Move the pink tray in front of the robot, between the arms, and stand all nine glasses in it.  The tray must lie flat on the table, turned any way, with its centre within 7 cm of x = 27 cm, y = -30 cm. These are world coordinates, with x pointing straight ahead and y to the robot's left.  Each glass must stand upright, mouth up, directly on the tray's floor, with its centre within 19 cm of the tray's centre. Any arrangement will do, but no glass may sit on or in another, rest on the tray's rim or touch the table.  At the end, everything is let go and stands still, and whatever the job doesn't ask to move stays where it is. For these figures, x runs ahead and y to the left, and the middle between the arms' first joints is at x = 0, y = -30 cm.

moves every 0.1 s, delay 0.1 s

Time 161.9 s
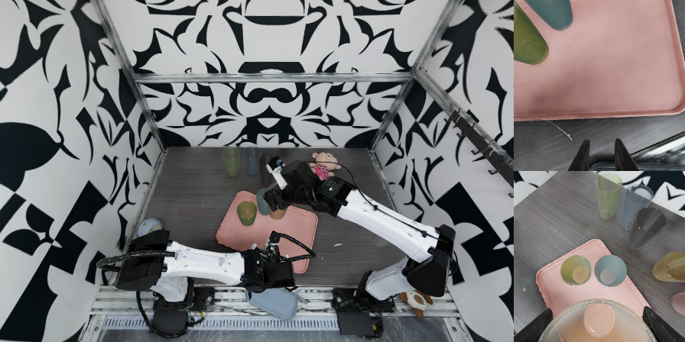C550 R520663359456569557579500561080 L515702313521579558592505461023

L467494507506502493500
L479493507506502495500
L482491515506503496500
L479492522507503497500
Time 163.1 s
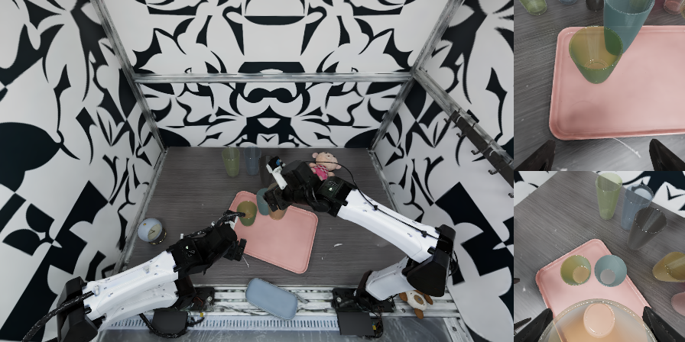C550 R520663359456569557579500561080 L484696333531569565592496461089

L506485534506516496500
L505483537507514495500
L508480540508515495500
L511474544510516494500
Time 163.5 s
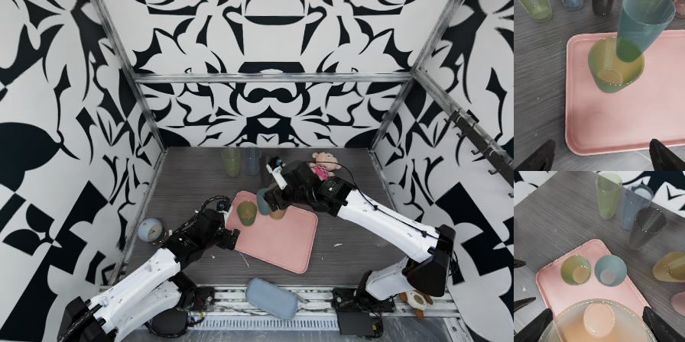C550 R520663359456569557579500561080 L479698341535571562589495455089

L510467552512515493500
L513465543514514493500
L513464544515514493500
L510464547515514493500
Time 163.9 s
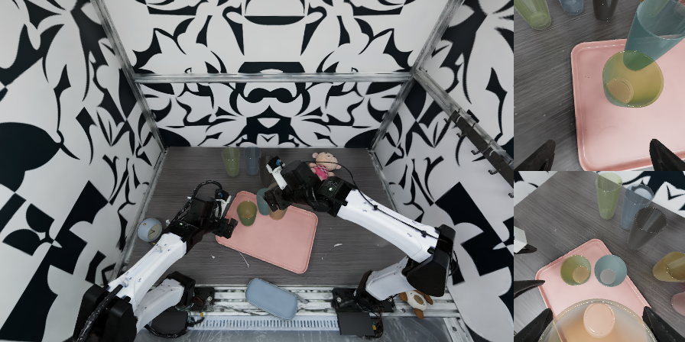C550 R520663359456569557579500561080 L478697350540570559586493449089

L504464557514512494500
L506468546513511495500
L507467545514512495500
L505468547514513495500
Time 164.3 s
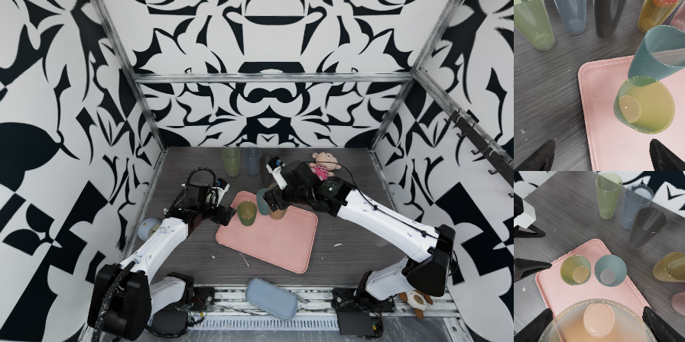C550 R520663359456569557579500561080 L476693361546567558583492445089

L500468556514512495500
L502471545513510496500
L503471544514511497500
L502471546513512497500
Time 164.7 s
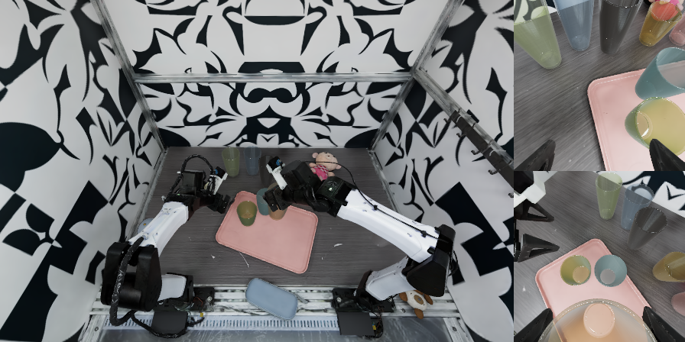C550 R520663359456569557579500561080 L474690372550564558580492440089

L497472555513511497500
L499476543511509497500
L500479540510510497500
L500480542510511498500
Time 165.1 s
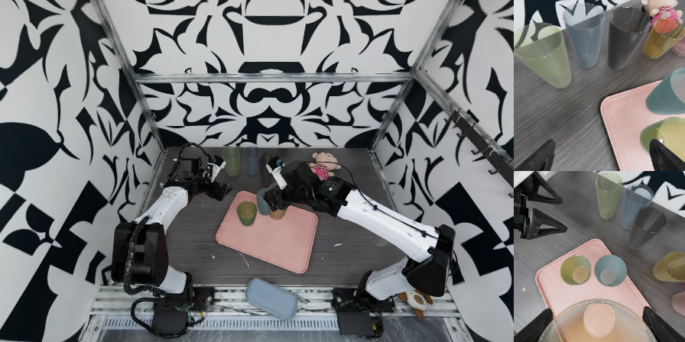C550 R520663359456569557579500561080 L472686384554561558576493436089

L496479552510511498500
L497483539508509498500
L498486538508510498500
L498488539507511498500
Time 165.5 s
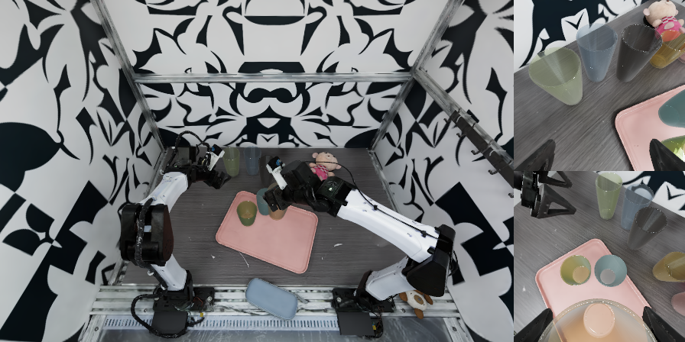C550 R520663359456569557579500561080 L470683395557559557573495432089

L496488549507511498500
L497491537507509498500
L500494532506509498500
L501496528506509498500
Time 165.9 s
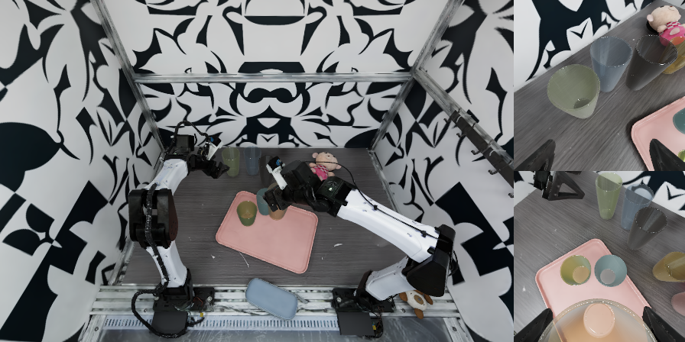C550 R520663359456569557579500561080 L468682406560558555569496428089

L501495534506509498500
L499498531506507498500
L499497525505507498500
L500497520505506498500
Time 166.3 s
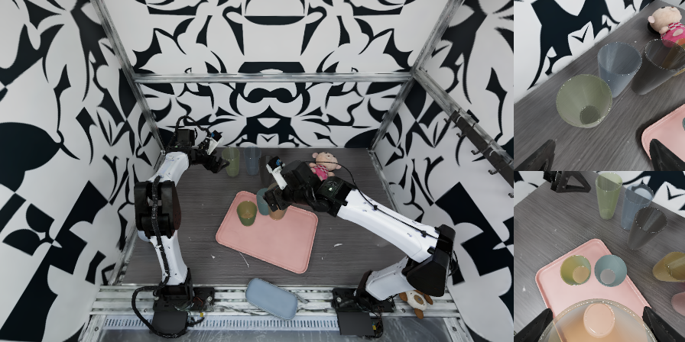C550 R520663359456569557579500561080 L468683414562557553566497425089

L501497518505506498500
L501498517505505498500
L501500517505505498500
L501500517505505498500
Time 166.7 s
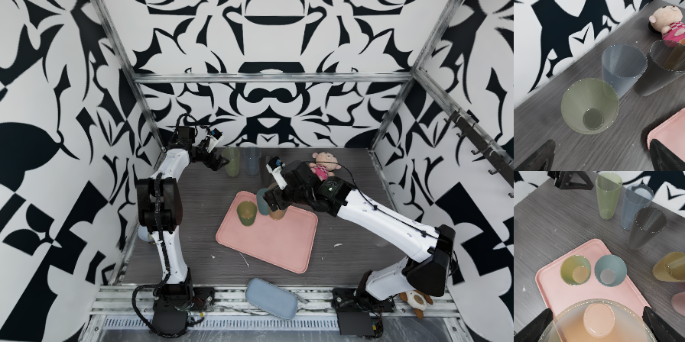C550 R520663359456569557579500561080 L468683417563557552565497424089

L501500518505505498500
L501499516505504498500
L501498514506504498500
L501497511505504498500
